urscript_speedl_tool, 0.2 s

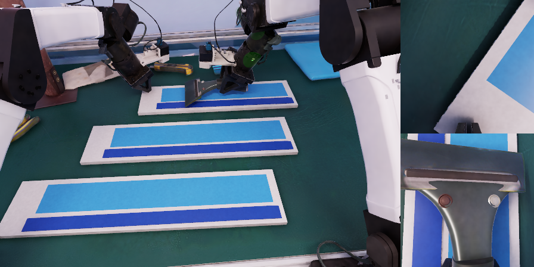R 50 417 596, -50 86 14, -3 -17 98, 29. L -172 438 626, 26 92 28, 60 8 -80, 6. Camera 462, -2 71 70, 100 3 0

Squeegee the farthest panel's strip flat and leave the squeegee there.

speedl(in_tool([-0.004, -0.002, 0.006, -0.01, 0.00, 0.02]), a=5) # right
rq_move(192) # right
speedl(in_tool([0.000, 0.000, 0.000, 0.00, 0.00, 0.00]), a=5) # left
rq_move(240) # left
